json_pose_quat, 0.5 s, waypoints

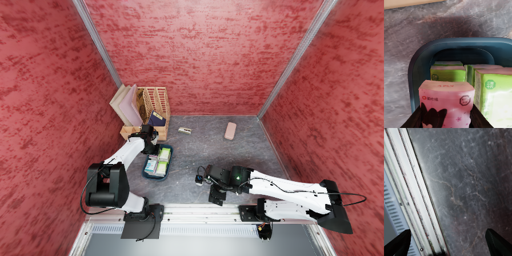R 91 -53 131, 5 23 -97, 97 -25 -1, 89. L 320 295 91, 23 -3 -97, -13 -99 0, 44. Camera -50 58 797, 63 -1 -77, 0 -100 1
{"right": {"position": [0.091, -0.053, 0.131], "rotation": [0.074, -0.786, -0.607, -0.091], "gripper": 0.089}, "left": {"position": [0.320, 0.295, 0.091], "rotation": [0.006, 0.991, -0.063, 0.117], "gripper": 0.044}}

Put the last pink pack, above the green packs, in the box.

{"right": {"position": [0.091, -0.052, 0.132], "rotation": [0.075, -0.785, -0.608, -0.094], "gripper": 0.090}, "left": {"position": [0.328, 0.293, 0.079], "rotation": [0.006, 0.990, -0.067, 0.122], "gripper": 0.060}}
